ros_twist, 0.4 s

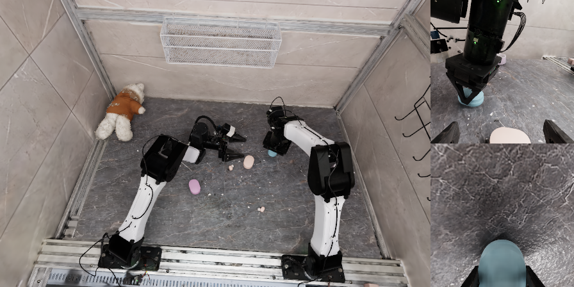R 460 -217 28, 21 -11 -97, -43 -90 1, 41. L 418 -65 90, -15 -99 3, -98 15 8, 79. Camera -84 40 869, 55 1 -83, 5 -100 3

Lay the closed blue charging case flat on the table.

right_twist: {linear: {x: 0.000, y: 0.000, z: 0.000}, angular: {x: 0.00, y: -0.01, z: 0.00}}
right_gripper: {position: 0.058}
left_twist: {linear: {x: 0.000, y: 0.000, z: 0.000}, angular: {x: 0.00, y: 0.00, z: 0.00}}
left_gripper: {position: 0.080}
